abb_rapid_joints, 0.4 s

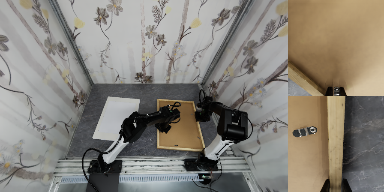R joints -15 101 60 -43 -1 -9, 311 -382 28, 9 0 -100, -10 -99 -1, 13. L joints -59 133 108 -68 0 -18, 230 -71 29, 0 6 -100, -66 -75 -5, 8. Camera -137 74 880, 64 -2 -77, -2 -100 1
T_ROB_R: MoveAbsJ [-14.8,101.3,59.6,-42.6,-1.2,-9.3], vmax, fine, tool0;
T_ROB_R: g_MoveTo 12.9;
T_ROB_L: MoveAbsJ [-58.9,132.9,108.1,-67.8,-0.5,-18.4], vmax, fine, tool0;
T_ROB_L: g_MoveTo 7.8;

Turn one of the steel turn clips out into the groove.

T_ROB_R: MoveAbsJ [-14.8,101.3,59.6,-42.7,-1.1,-9.4], vmax, fine, tool0;
T_ROB_R: g_MoveTo 0.0;
T_ROB_L: MoveAbsJ [-58.8,131.7,107.3,-67.0,0.3,-18.7], vmax, fine, tool0;
T_ROB_L: g_MoveTo 0.0;
